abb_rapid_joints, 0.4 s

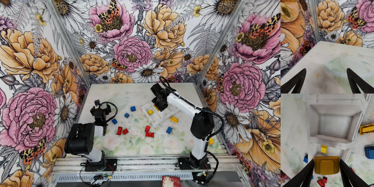R joints 33 110 97 -63 8 84, 368 -94 140, 29 2 -96, -75 -62 -24, 60. L joints 1 90 21 58 -16 -3, 390 359 125, 94 29 -19, 30 -95 0, 93. Camera -136 54 887, 65 -1 -76, -2 -100 0
T_ROB_R: MoveAbsJ [33.1,109.7,97.4,-62.6,8.0,83.6], vmax, fine, tool0;
T_ROB_R: g_MoveTo 60.2;
T_ROB_L: MoveAbsJ [1.3,89.8,20.5,58.0,-15.6,-3.1], vmax, fine, tool0;
T_ROB_L: g_MoveTo 92.8;

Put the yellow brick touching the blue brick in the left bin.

T_ROB_R: MoveAbsJ [33.9,127.3,120.8,-84.7,-0.5,90.6], vmax, fine, tool0;
T_ROB_R: g_MoveTo 47.6;
